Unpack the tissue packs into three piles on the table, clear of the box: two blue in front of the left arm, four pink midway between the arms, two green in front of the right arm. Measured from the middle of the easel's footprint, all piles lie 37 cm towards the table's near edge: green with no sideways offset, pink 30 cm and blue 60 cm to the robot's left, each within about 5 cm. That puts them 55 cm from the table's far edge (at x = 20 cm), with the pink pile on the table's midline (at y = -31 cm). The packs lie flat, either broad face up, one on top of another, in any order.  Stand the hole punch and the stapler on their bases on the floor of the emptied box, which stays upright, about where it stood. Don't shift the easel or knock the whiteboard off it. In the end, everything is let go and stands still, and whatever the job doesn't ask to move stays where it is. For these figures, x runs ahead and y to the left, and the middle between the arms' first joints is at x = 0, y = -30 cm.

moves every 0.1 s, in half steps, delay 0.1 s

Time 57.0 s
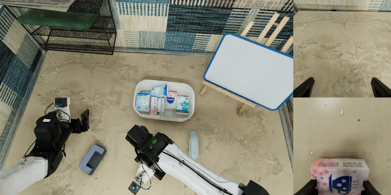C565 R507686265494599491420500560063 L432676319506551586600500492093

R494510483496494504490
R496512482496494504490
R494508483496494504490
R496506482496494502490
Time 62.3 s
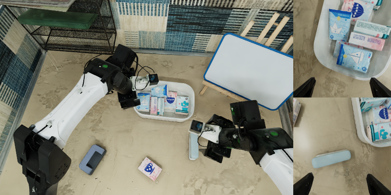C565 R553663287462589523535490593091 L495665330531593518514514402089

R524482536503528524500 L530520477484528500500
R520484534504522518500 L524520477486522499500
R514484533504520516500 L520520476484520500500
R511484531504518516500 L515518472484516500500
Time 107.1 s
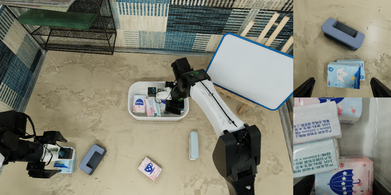C565 R523688330465593507505494600087 L432668272537593504494507400091

R492494501
R494494501
R498494500
R500494502
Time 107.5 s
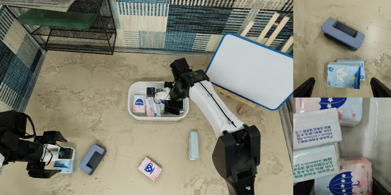C565 R522688330465593508505494600087 L432668272537593504494507400091

R500494502
R500494502
R500494502502500500460
R500494502502500500460
R500494502500500502460
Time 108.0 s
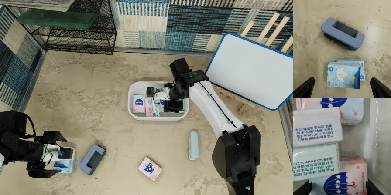C565 R522688330465593508505494600066 L432668272537593504494507400091

R502494502500500502460
R502494502500500502460
R502494502500500502460
R504482500
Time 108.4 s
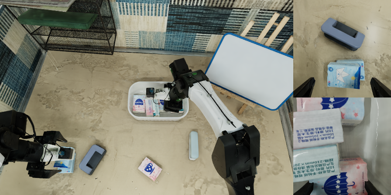C565 R522688330465593508505494600066 L432668272537593504494507400091

R504470500
R506450497
R508428497
R510400497
R512378495
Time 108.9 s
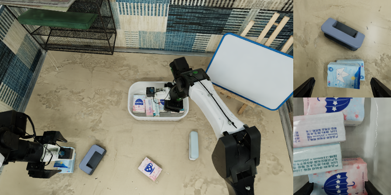C565 R522684329465594506505495600066 L432668272537593504494507400091

R510378481504494502490
R506392463502486500490
R501424436500476496490
R494448420497468494490
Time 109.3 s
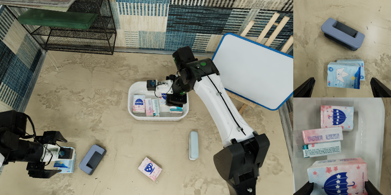C565 R523667327465593508502492600066 L432668272537593504494507400091

R482468409497462494490
R477476412502458496490
R477486414502456498490
R480490422504458500490
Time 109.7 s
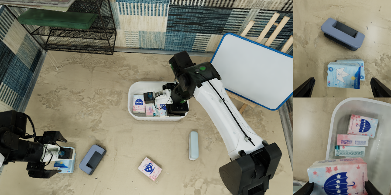C565 R520664311467594498483497599066 L432668272537593504494507400091

R478490428506458501490
R476492428506458501490
R474494428506458503490
R474498426504456504490
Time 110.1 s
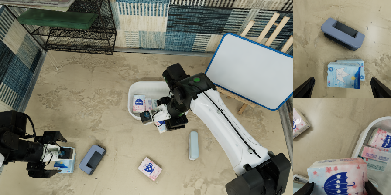C565 R517664298469595491464497593065 L432668272537593504494507400091

R476502426505458506490
R476504426505458506490
R476508424503458508490
R472508427503458510490
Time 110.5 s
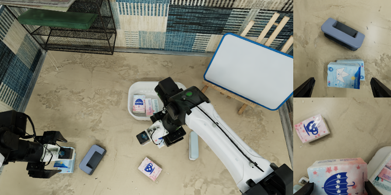C565 R514666286472595485446498584065 L432668272537593504494507400091

R472512429501458510490
R472514429501458510490
R472522429499458512490
R475526430499460512490
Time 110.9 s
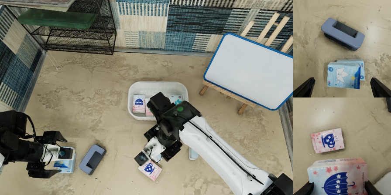C565 R510670274474594479430497572065 L432668272537593504494507400091

R481518454499470512490
R482518464501480510490
R483518472503488510490
R484520465501492508490
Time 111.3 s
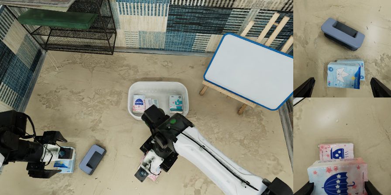C565 R509675266475594475423496563065 L432668272537593504494507400091

R485514471501494508490
R486512485501496508490
R489512495501498506490
R492514499
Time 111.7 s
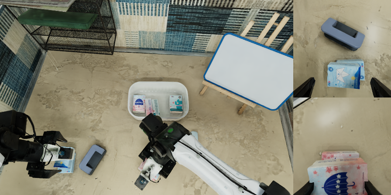C565 R508678263474593475421494561065 L432668272537593504494507400091

R494514497
R495518494
R497520492
R497524492
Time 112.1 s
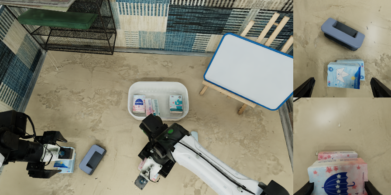C565 R507679264473593477421492561065 L432668272537593504494507400091

R499520492
R497516492
R499514492
R499514490494500501490
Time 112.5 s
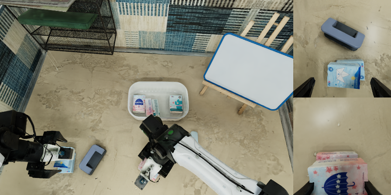C565 R507680264472593478421491561065 L432668272537593504494507400091

R501514490494500499490
R501512490494500499490
R499510492494500499490
R499508492
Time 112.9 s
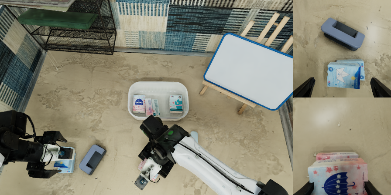C565 R507681264472593477421491561065 L432668272537593504494507400091

R499508494
R502504496
hold
hold
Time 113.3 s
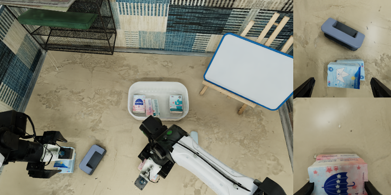C565 R507682263472593475421492561065 L432668272537593504494507400091

hold
R502500498498500500528
R502500498498500500528
R502500500500500500524
hold
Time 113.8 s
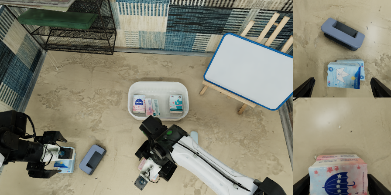C565 R506682263472593475421493561091 L432668272537593504494507400091

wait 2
R502490500
R502478500
R502456500
R498434504
R501418524504508502500
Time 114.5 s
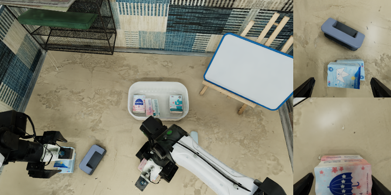C565 R508680262474593472421496561091 L432668272537593504494507400091

R508410539506516499500
R522420556508524495500
R533434569507532493500
R542450576507534489500
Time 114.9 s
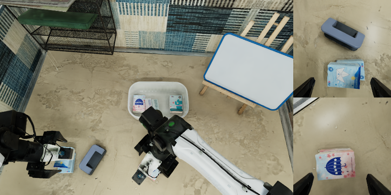C565 R507671267472593475425495566091 L432668272537593504494507400091

R543462580507536487500
R541474582505536487500
R543484582505536487500
R543488582505536487500
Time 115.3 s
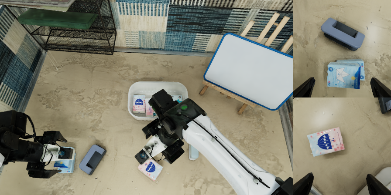C565 R513665280472594482439497579091 L432668272537593504494507400091

R543488584505536487500
R541488586507536489496
R541490586507536491500
R543492586507538491500
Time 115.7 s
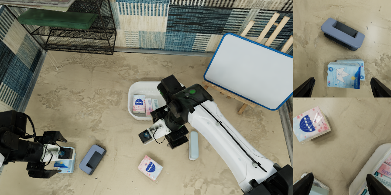C565 R517664291472595487452498588089 L432668272537593504494507400091

R541492588507538491500
R541494588507538491500
R541498588507538491500
R543500586505538493500
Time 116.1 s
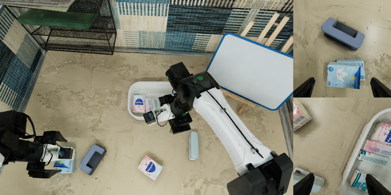C565 R523664305473596494471498596088 L432668272537593504494507400091

R543502586505538493500
R535500561505528493500
R532504555505526493500
R529504549506524495500
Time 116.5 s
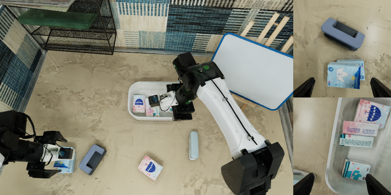C565 R528666315474597498486498599088 L432668272537593504494507400091

R528504555508524497500
R523504544508518497500
R526504541508518495500
R523500542510516495500
